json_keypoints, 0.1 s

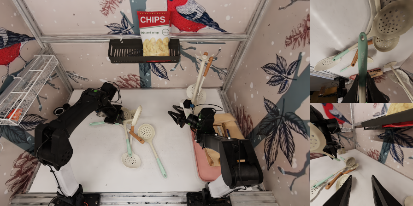R 381 -147 214, 59 81 -4, 81 -59 -2, 43. L 351 118 158, 5 -39 -92, 94 -30 17, 15. Camera -113 -56 874, 64 0 -77, -1 -100 0
{"right": {"points": [310.8, -243.7, 218.6, 355.9, -128.1, 214.6, 406.8, -165.2, 213.6]}, "left": {"points": [344.8, 164.8, 268.0, 366.9, 113.3, 160.5, 334.2, 123.6, 154.5]}}

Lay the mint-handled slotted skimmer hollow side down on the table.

{"right": {"points": [285.7, -225.2, 206.4, 318.8, -105.5, 205.1, 373.9, -137.7, 204.9]}, "left": {"points": [340.3, 145.4, 286.1, 351.6, 80.7, 185.1, 332.7, 86.3, 181.4]}}
